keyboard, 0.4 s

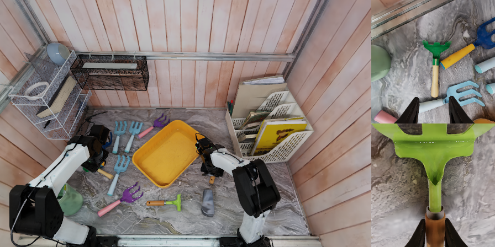R 137 909 395, 19 97 15, 93 -13 -34, 21. L -407 803 390, -36 92 17, 43 0 90, 38. Camera 933, 0 79 61, 100 0 0

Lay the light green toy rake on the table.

R> f3 x21
